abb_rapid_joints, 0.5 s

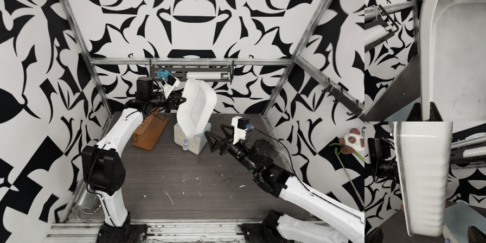R joints 43 55 43 16 4 15, 278 -67 359, 79 62 6, 61 -75 -26, 87. L joints -14 105 103 -16 54 14, 454 55 372, 35 -92 -19, -93 -36 2, 6. Camera -120 75 820, 69 -2 -72, -1 -100 2
T_ROB_R: MoveAbsJ [42.8,55.5,42.9,16.3,3.8,14.9], vmax, fine, tool0;
T_ROB_R: g_MoveTo 87.2;
T_ROB_L: MoveAbsJ [-14.1,104.6,102.7,-15.7,54.2,14.2], vmax, fine, tool0;
T_ROB_L: g_MoveTo 6.0;

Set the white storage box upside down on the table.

T_ROB_R: MoveAbsJ [42.5,64.4,47.7,20.2,3.0,14.6], vmax, fine, tool0;
T_ROB_R: g_MoveTo 87.6;
T_ROB_L: g_MoveTo 0.0;
